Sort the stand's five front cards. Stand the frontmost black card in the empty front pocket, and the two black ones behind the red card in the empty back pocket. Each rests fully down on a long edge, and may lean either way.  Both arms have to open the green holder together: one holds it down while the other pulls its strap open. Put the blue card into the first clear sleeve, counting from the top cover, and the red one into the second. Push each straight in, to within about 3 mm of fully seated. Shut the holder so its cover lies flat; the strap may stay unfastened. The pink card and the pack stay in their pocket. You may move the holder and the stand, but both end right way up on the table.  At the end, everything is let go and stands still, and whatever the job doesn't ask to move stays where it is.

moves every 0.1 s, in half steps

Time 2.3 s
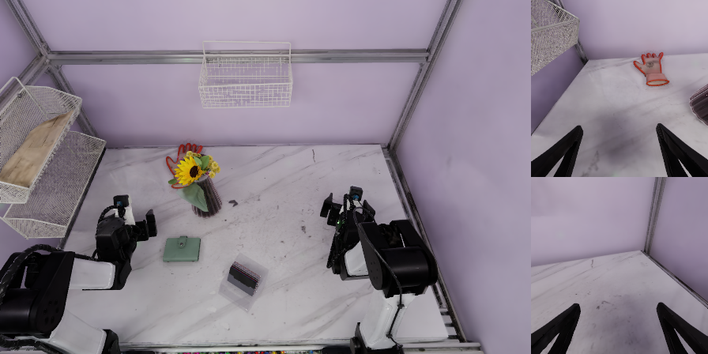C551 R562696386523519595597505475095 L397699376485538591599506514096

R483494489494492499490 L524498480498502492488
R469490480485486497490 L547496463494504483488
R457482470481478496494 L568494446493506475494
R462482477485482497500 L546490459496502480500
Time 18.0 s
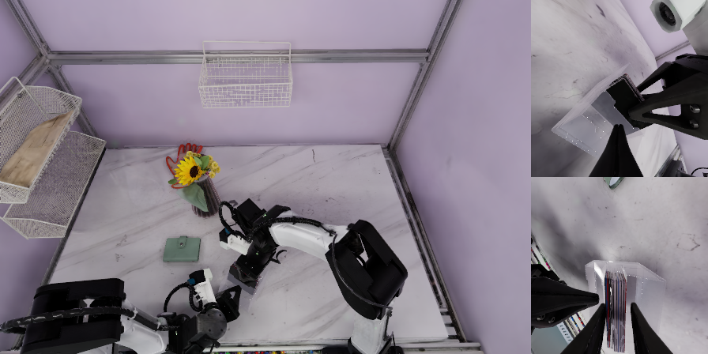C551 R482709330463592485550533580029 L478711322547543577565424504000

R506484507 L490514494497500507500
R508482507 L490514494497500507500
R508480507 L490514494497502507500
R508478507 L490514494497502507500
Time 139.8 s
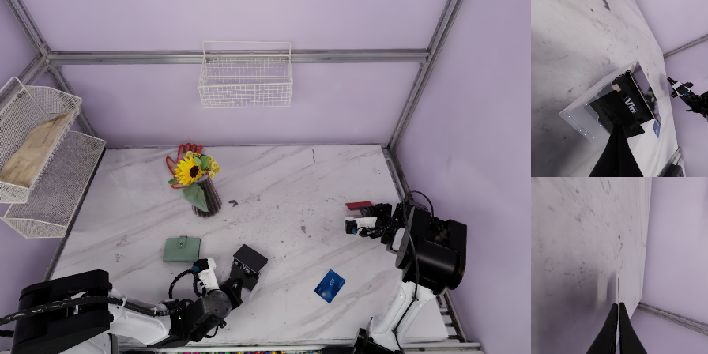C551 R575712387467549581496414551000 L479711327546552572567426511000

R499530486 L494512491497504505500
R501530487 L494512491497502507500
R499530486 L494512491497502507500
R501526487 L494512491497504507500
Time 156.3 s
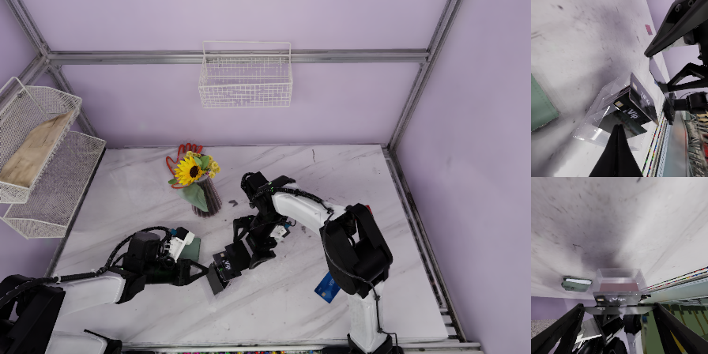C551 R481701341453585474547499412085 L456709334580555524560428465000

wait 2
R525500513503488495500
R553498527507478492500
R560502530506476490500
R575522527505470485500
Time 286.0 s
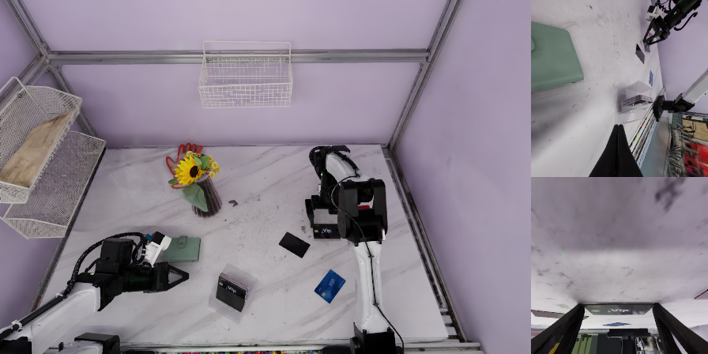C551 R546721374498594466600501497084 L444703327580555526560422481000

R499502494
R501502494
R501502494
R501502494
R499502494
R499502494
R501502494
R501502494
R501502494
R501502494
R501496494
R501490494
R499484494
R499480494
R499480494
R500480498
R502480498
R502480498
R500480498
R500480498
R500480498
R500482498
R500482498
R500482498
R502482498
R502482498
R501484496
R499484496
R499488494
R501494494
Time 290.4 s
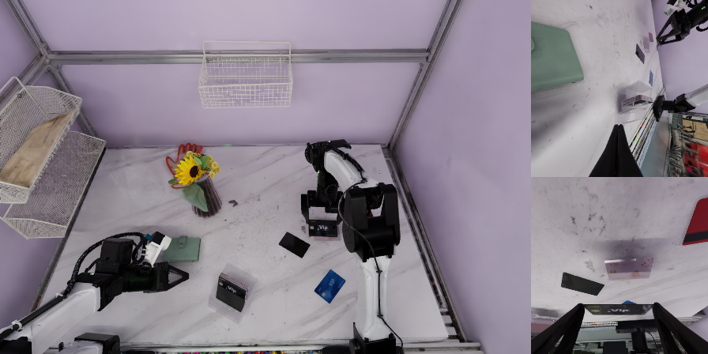C551 R539704367500598480600498492084 L444703327580555526560422481000

R435480483535518490500
R438486487535520490500
R440482486537522490500
R440478488537522492500
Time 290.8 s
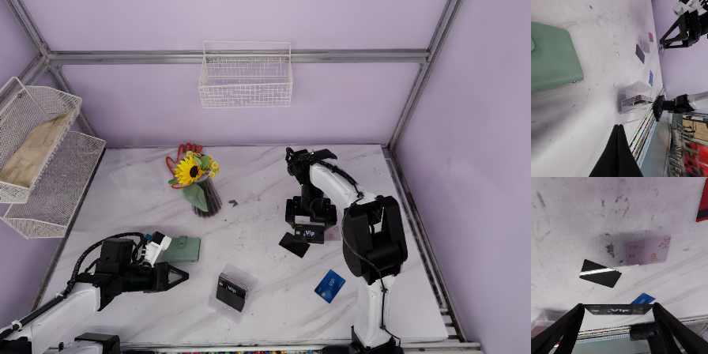C551 R528699360504600493599495485084 L444703327580555526560422481000

R438474487539522492500
R438474487539524492500
R442478488537524492500
R440482486537524492500
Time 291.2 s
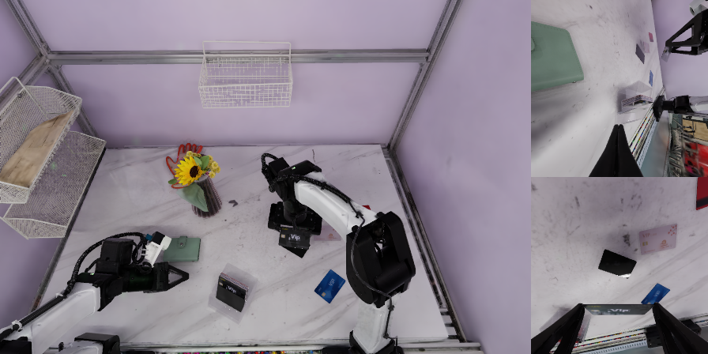C551 R517694354507599509597495478084 L444703327580555526560422481000

R437486485537524492500
R444490488533522491500
R442492486533522493500
R439494484533524493500
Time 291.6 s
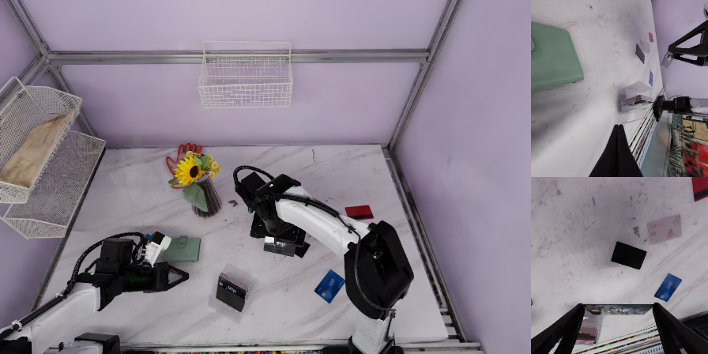C551 R507692348512597520596494471085 L444703327580555526560422481000

R446494487531522493500
R440494486533522493500
R438494487535522492500
R441494492533520493500
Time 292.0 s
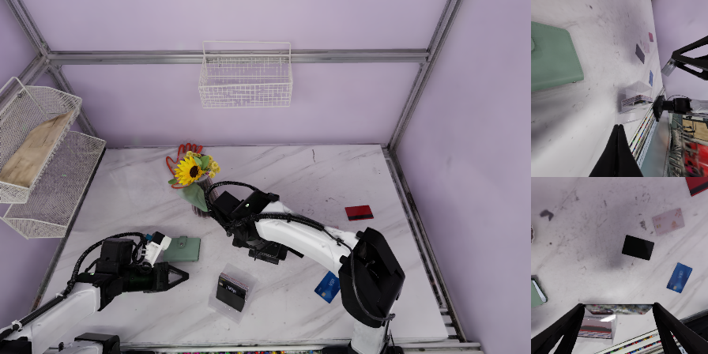C551 R496689342515594532594497465085 L444703327580555526560422481000

R443502492531520491500
R454506496529522492500
R458508497527520490500
R463506498525516491500
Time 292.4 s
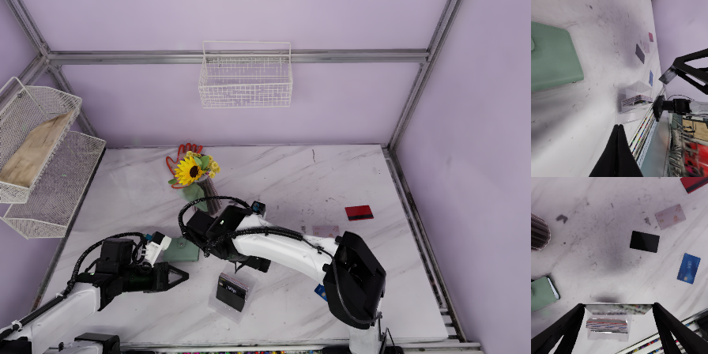C551 R488689338519590540591499459085 L444703327580555526560422481000

R479506507519512492500
R485512507517510492500
R489516506515508493500
R484520501513506493500
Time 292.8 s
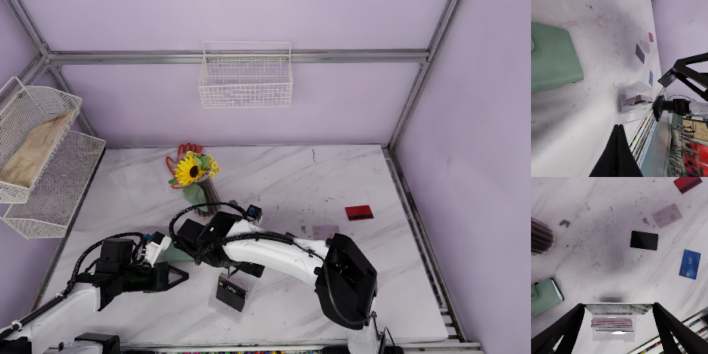C551 R486689337522587543589500455085 L444703327580555526560422481000

R480520500513504493500
R480520502511504494500
R483522506511502494500
R487524505511502494500
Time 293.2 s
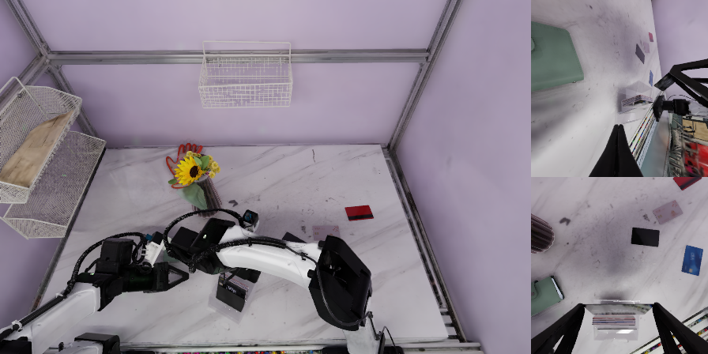C551 R484690335523586545589500454085 L444703327580555526560422481000

R489520506511502494500
R491520508511502494500
R494520511509500492500
R495520513509500492500
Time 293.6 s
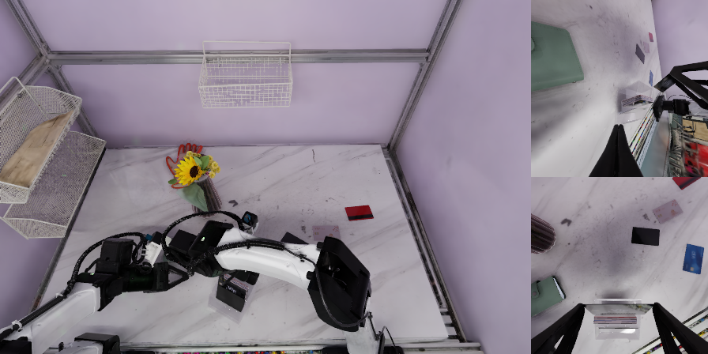C551 R484690335523586546588501453084 L444703327580555526560422481000

R494520511507500492500
R494520511507500492500
R494516510505500495500
R493508508
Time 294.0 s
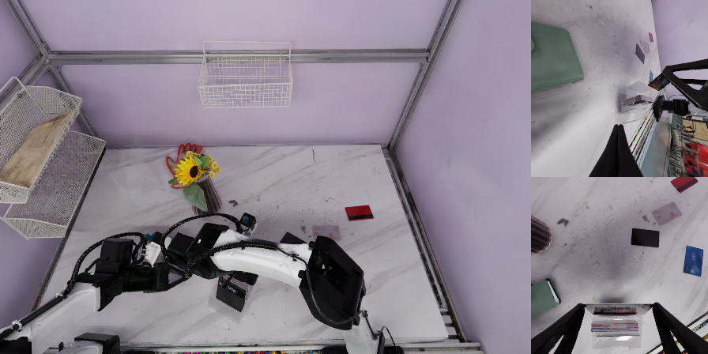C551 R484693336527584547588499453084 L444703327580555526560422481000

R495500505
R497498503
hold
hold
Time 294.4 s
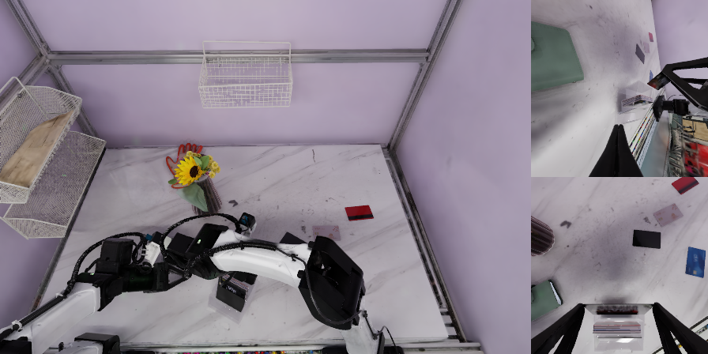C551 R483692336526584548588500453084 L444703327580555526560422481000

hold
R499512496
R498524492500502500500
R497534488
R501544485
R501544485
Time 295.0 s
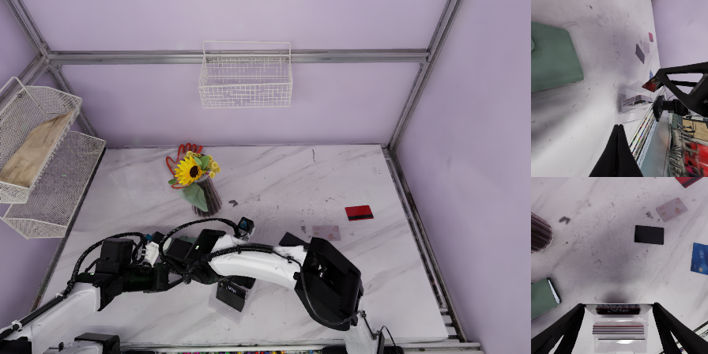C551 R482696335526584549588501452084 L444703327580555526560422481000

R501540487
R500528492
R502526491
R502524491
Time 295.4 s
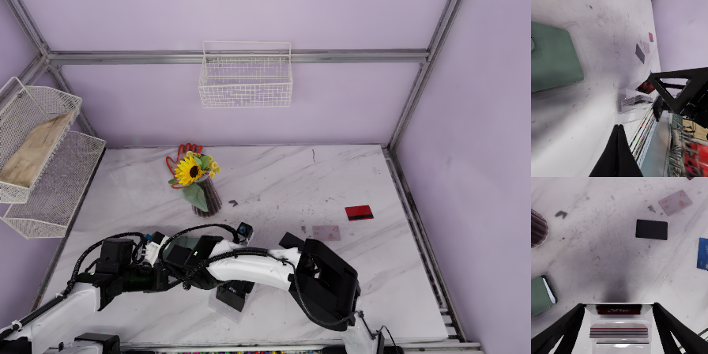C551 R481699334525584549588501452084 L444703327580555526560422481000

R504524491
R504526489
R504526489
R506524490
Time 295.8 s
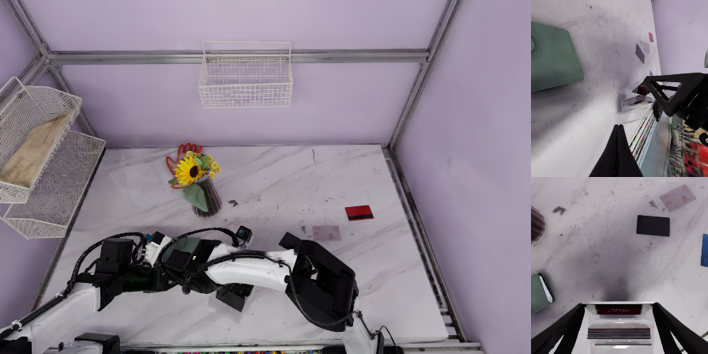C551 R480702333525583549588501452084 L444703327580555526560422481000

R507520492
R507518492
R507516494
R509514494
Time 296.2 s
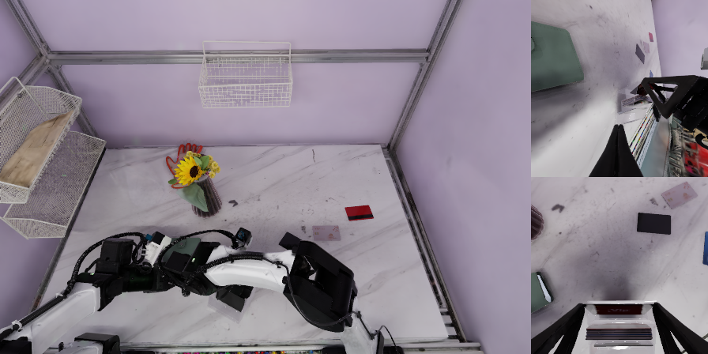C551 R480703332525583549588501452084 L444703327580555526560422481000

R509514494
R509512496
R509512496
R507510496
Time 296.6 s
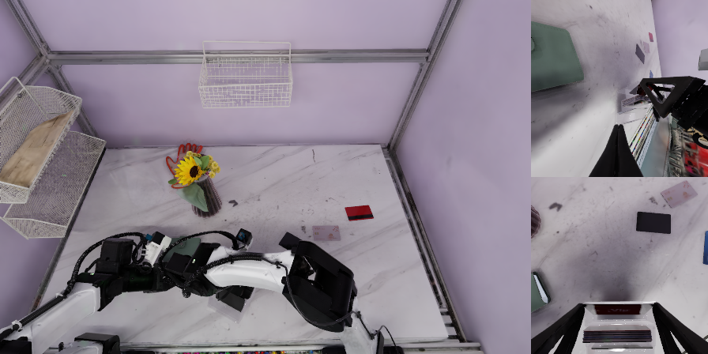C551 R481704332526583549588501452084 L444703327580555526560422481000

R505506497
R503504497
hold
hold
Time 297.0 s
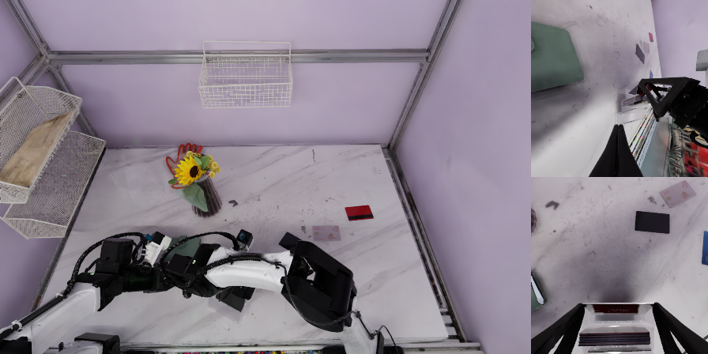C551 R481704332527583548588500452084 L444703327580555526560422481000

hold
hold
R500500500500502500514
hold
hold
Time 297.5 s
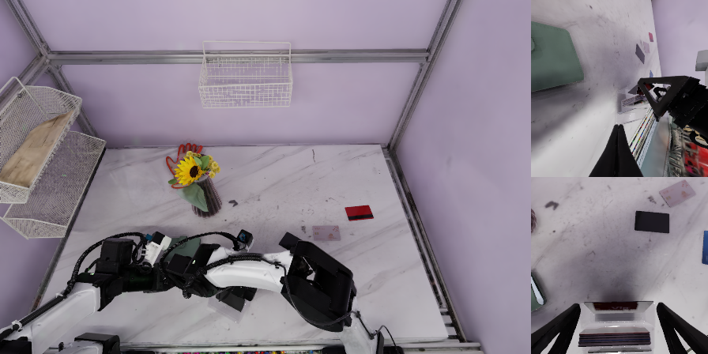C551 R481704332527583548587500451095 L444703327580555526560422481000

R500498500498500500492
R500498500498500500492
R500498500498500500495
hold
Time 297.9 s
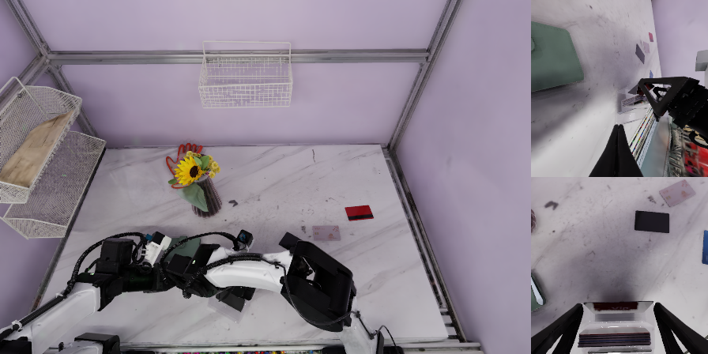C551 R481705332527583548587500451088 L444703327580555526560422481000

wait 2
R500498500500500500508
R500496500500500500508
R498496500500500500505
hold
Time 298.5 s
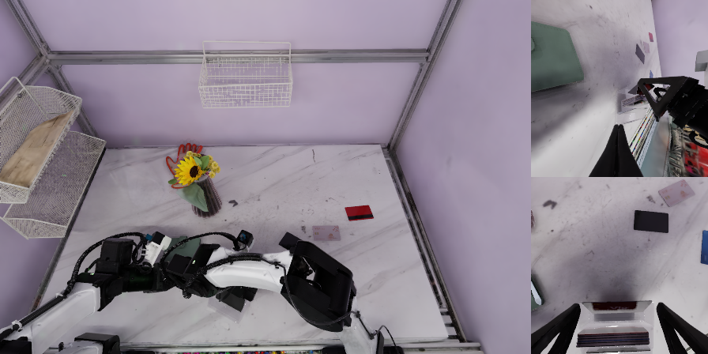C551 R482704331527583548587499451095 L444703327580555526560422481000

R498498500
hold
R500478502
R501456504
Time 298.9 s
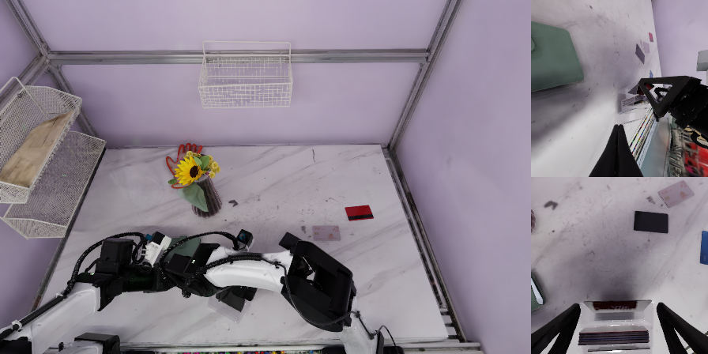C551 R481703332527583548587499451095 L444703327580555526560422481000

R515452513491502506500
R533458521482502512500
R559474534469504519500
R571482544462504525500
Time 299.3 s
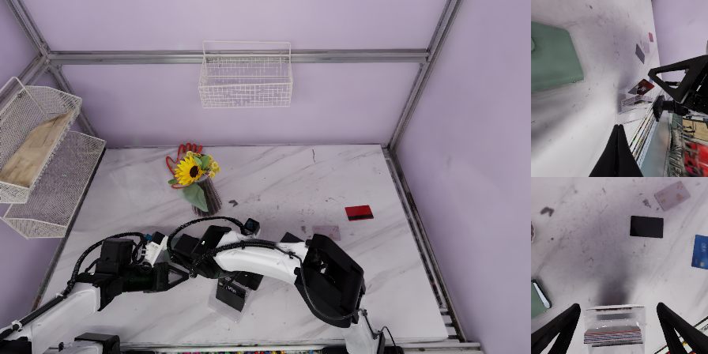C551 R486699336525589538585499448095 L444703327580555526560422481000

R571494544457500530500
R560504540456496532500
R551506536457494536500
R546506535457492538500
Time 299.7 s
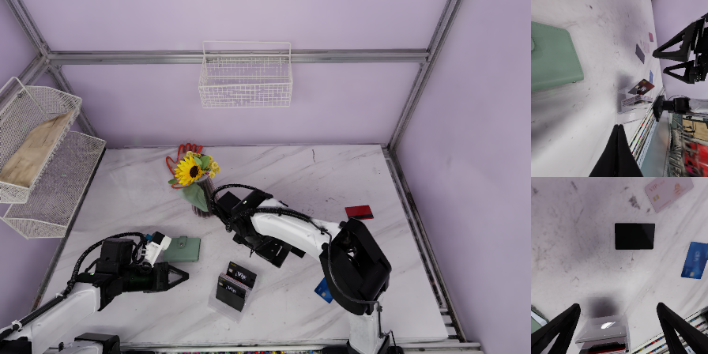C551 R500700345515598516582497443095 L444703327580555526560422481000

R546510535461492537500
R546512535463492537500
R530512524471490529500
R530520526471490527500
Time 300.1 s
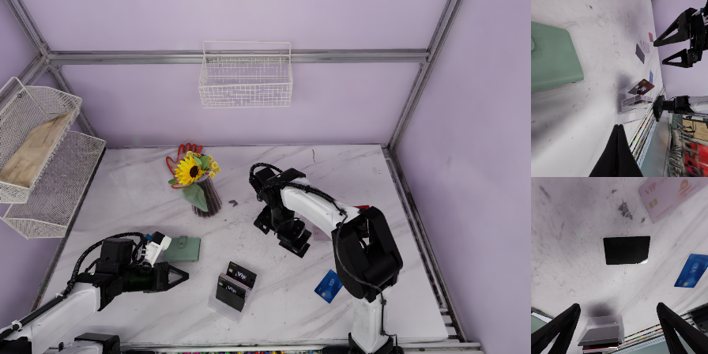C551 R510702351500600498581498441095 L444703327580555526560422481000

R533528530469490527500
R533528530471492525500
R542530534471496525500
R534526525473494524500
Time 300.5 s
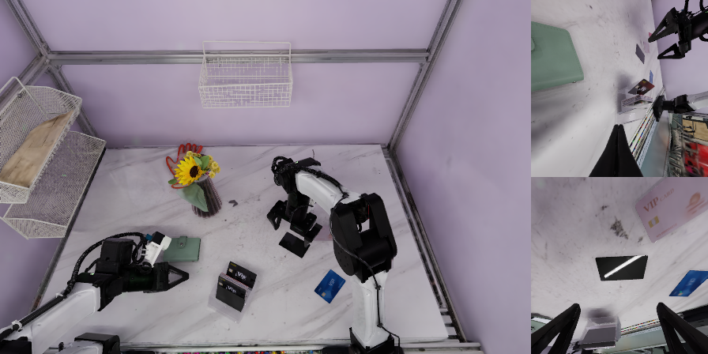C551 R517707358491598483580497441095 L444703327580555526560422481000

R529524522474494524500
R519516510480494521500
R509518502487494515500
R502518498492494512500
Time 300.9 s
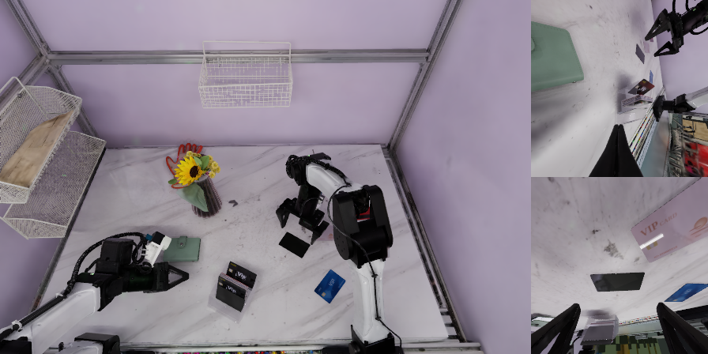C551 R521711361484595474581498441095 L444703327580555526560422481000

R500522500496496509500
R502524502497498507500
R503524503
R503522503
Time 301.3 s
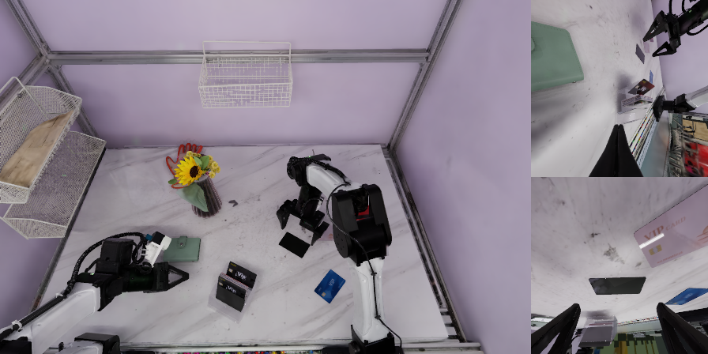C551 R522713361483595473582498443095 L444703327580555526560422481000

R500524500
R500528498
R501530496
R501528496
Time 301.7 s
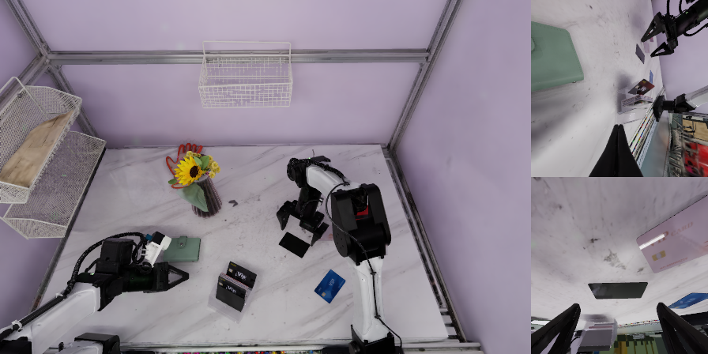C551 R522715361483595473582499443095 L444703327580555526560422481000

R500522498
R500516498
R500514498
R499512496
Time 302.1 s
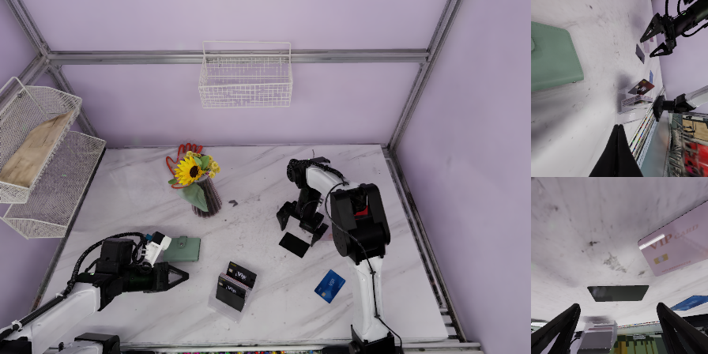C551 R522716361483595473582499443095 L444703327580555526560422481000

R499512496
R501510496
R500508498
hold
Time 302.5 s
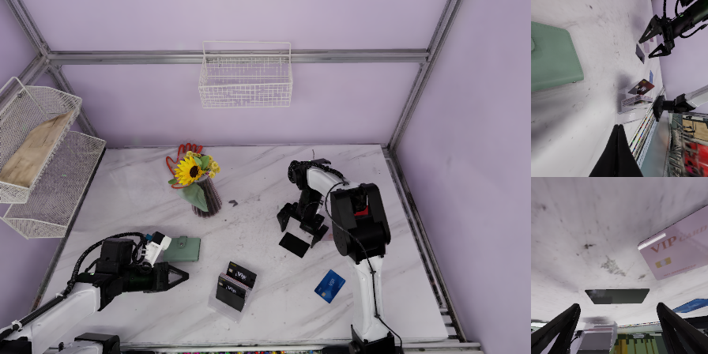C551 R522717361481594473582500443095 L444703327580555526560422481000

hold
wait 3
R500506500
R500512502
R501516504498498500500
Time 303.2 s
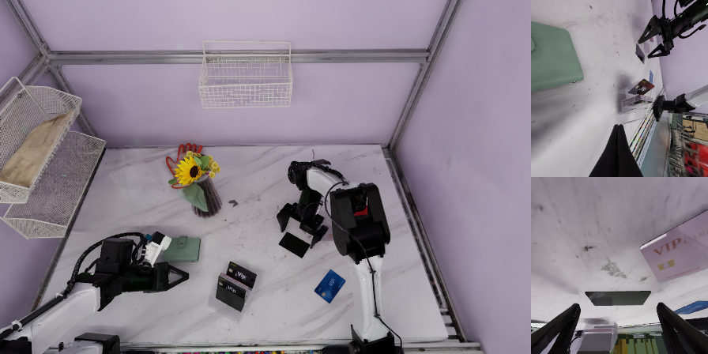C551 R522718361481594472582500443095 L444703327580555526560422481000

R501514506
R501512506
R500508508
R500506508
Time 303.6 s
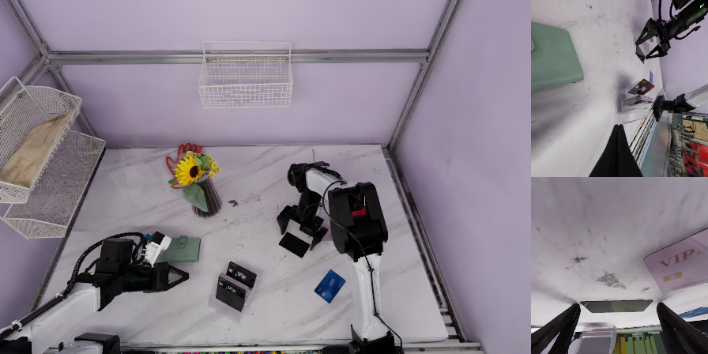C551 R522721361481594471582499443095 L444703327580555526560422481000

R499508506
R501508504
R500506502
R500506502
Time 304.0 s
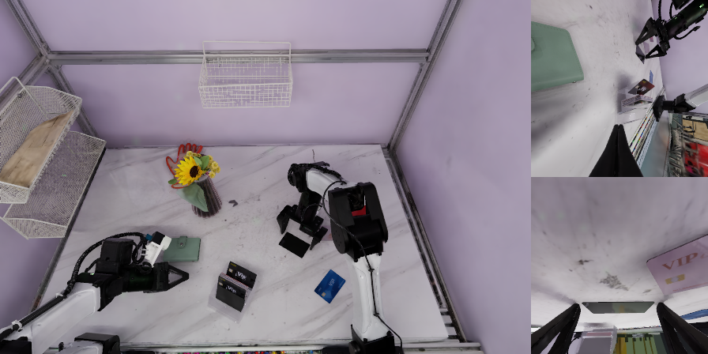C551 R522721361480594471582500443095 L444703327580555526560422481000

R500506502
R500506502
R500506502
R500506502
R500506502
R500506502
R500506502
R500506502
R500504502
R500504502
R500504502502500498484
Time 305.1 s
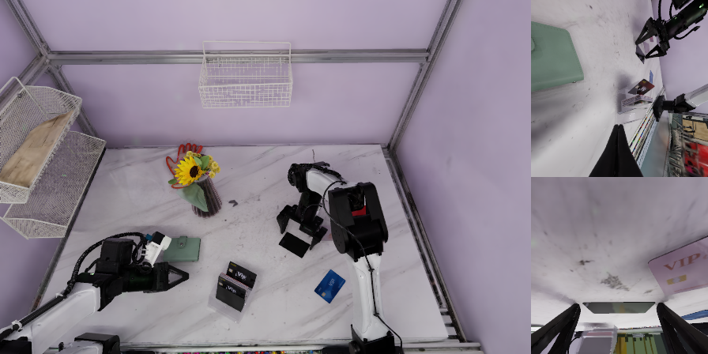C551 R521721361480594472582501443092 L444703327580555526560422481000

R500504502502500498484
R502504502502500498491
R502504502502498498495
R502504502502498498495
R502504502502498498495
R504504501502500498505
R502504502
R502504502
R502504500
R504504499
R504504499
R504504499
R504504499
R504504499
R504504499
R504504499
R502504500
R502504500
R502476498507498494500
R502450498512498489500
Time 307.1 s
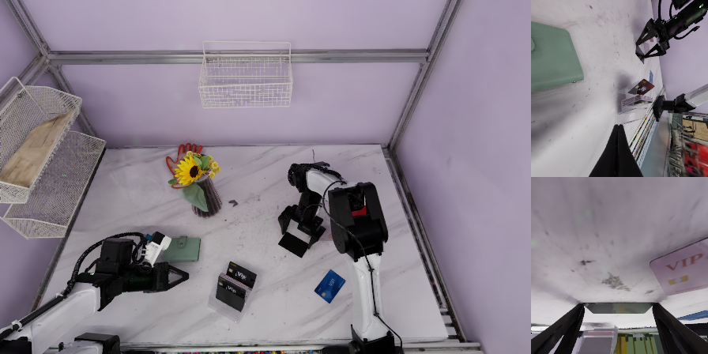C551 R521721361480594472582501443084 L444703327580555526560422481000

R490428490523498485500
R478406482532496479500
R456388469542496477500
R442380468548498477500
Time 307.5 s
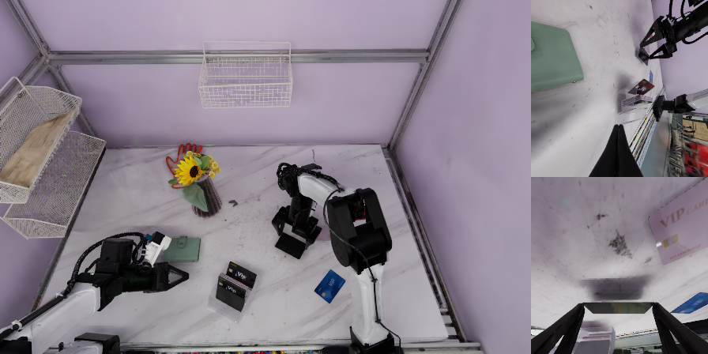C551 R517714357491598483585498447084 L444703327580555526560422481000

R441386464550500477500
R445392465548504477500
R450400466548506477500
R451400464550508477500
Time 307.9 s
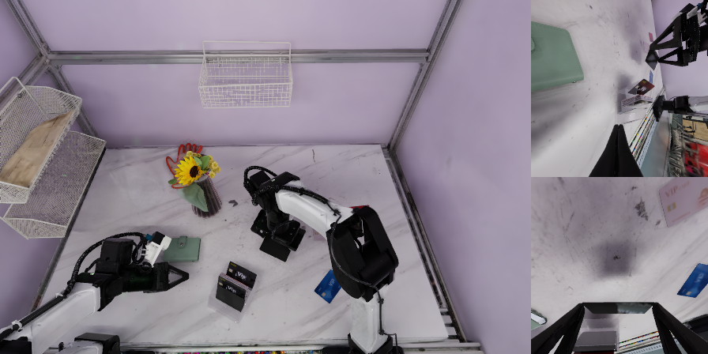C551 R505703351504600505587499451084 L444703327580555526560422481000

R453408461548508477500
R452416459548508477500
R474428473539510483500
R469428478540510487500
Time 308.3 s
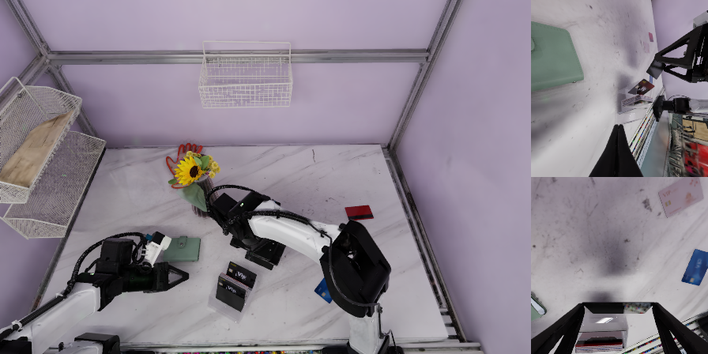C551 R495698343515596523588497453084 L444703327580555526560422481000

R465432479542508487500
R468436482538508488500
R466448475534504487500
R477456480532506485500
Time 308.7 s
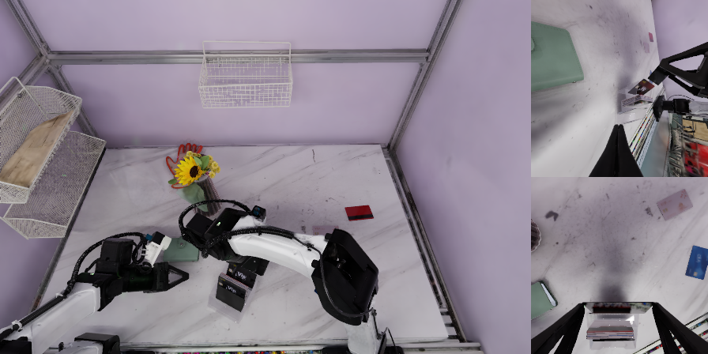C551 R487694339521590538588499453084 L444703327580555526560422481000

R482456483530506485500
R484454485528506490500
R491458488523506493500
R498462492517506494500
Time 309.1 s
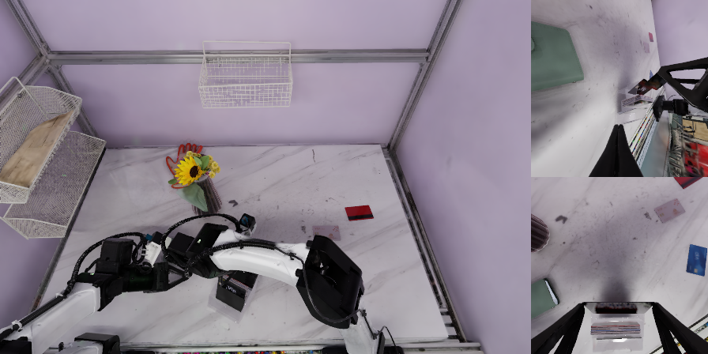C551 R483694336527585546588498452084 L444703327580555526560422481000

R501466494514504497500
R498466492512502497500
R500466492512502497500
R500470490510500498500
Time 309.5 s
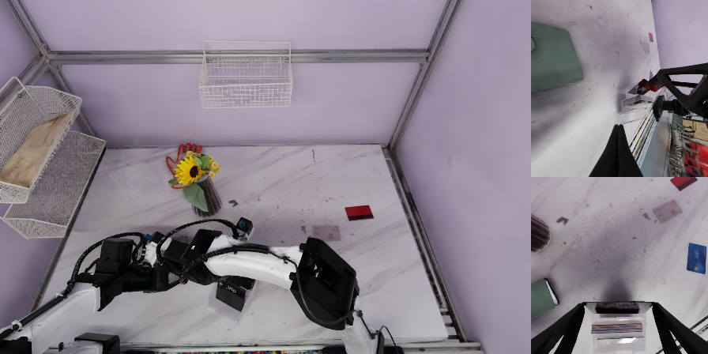C551 R482695334529583548587498451084 L444703327580555526560422481000

R500472492510500498500
R503470495508500498500
R505468497508500498500
R506468501506500499500
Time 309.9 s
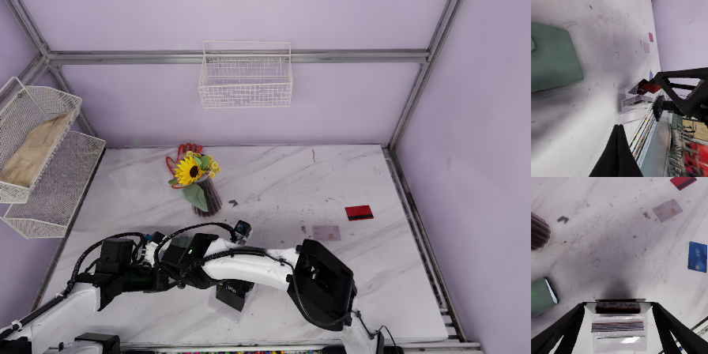C551 R481696334529582549587499451084 L444703327580555526560422481000

R508466500506500499500
R508466498
R506466499
R506468499
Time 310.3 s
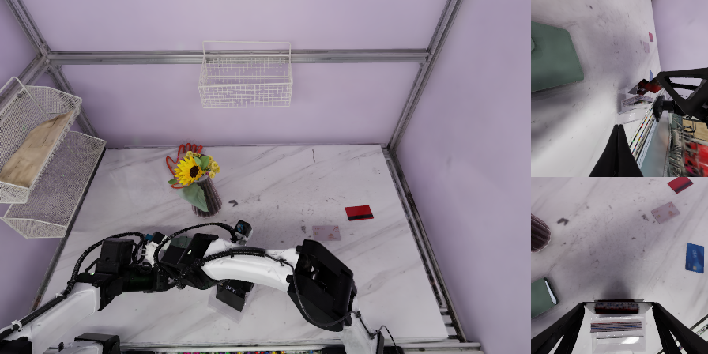C551 R482695334530581550587498451084 L444703327580555526560422481000

R502472500
R504480501
R502484500
R500486500
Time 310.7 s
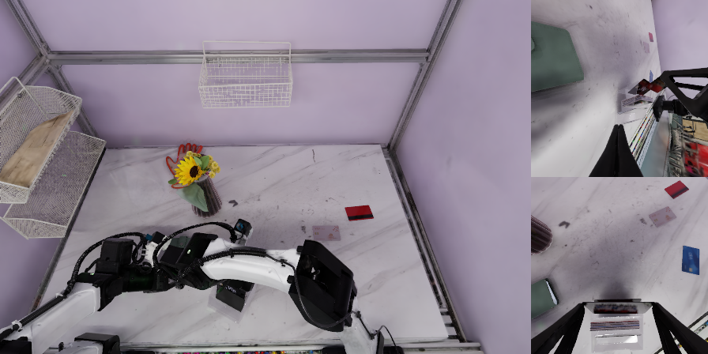C551 R482693334531580551587497451084 L444703327580555526560422481000

R498488500
R498492500
R498496500
hold
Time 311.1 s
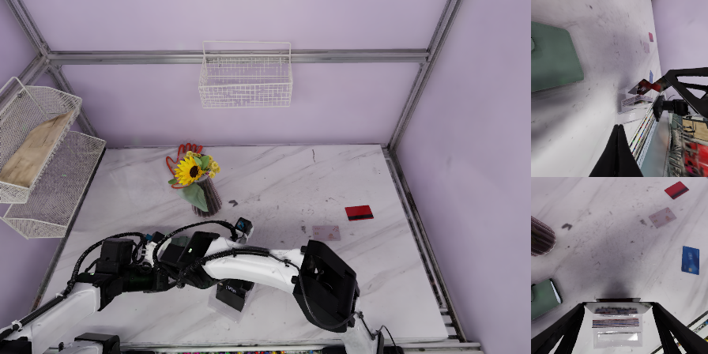C551 R482691334530580551587499451084 L444703327580555526560422481000

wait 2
R496514499
R496526499
R493536497
R495548495
R496552491
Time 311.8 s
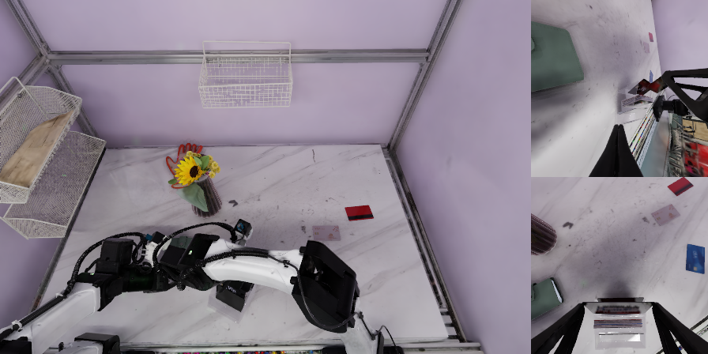C551 R481693333528581552587501451084 L444703327580555526560422481000

R496554489
R496548491
R498548492
R500550492497500495500
